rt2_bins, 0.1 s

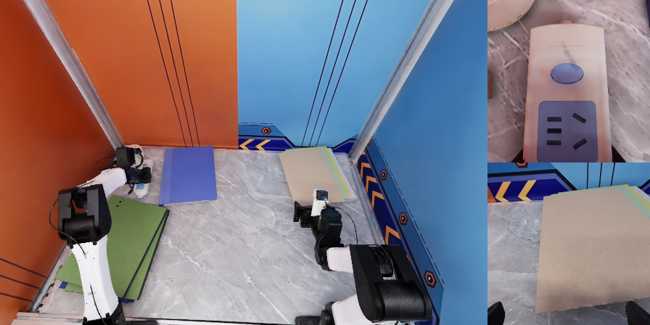R 379 -305 83, 93 2 -37, 0 -100 -7, 94. L 572 384 17, 57 6 -82, 9 -100 -1, 50. Camera -56 -40 835, 65 -2 -76, -2 -100 1

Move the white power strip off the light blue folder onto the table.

0 128 128 128 128 128 128 0 126 128 139 128 129 128 196
